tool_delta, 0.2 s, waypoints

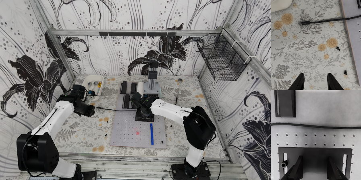R 49 772 449, 0 93 36, 100 2 -6, 52. L -292 723 442, 10 94 33, 95 1 -31, 38. Camera 869, -1 76 65, 100 2 0

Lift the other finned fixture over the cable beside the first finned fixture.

R535510514502500498495 L500500500500500500501
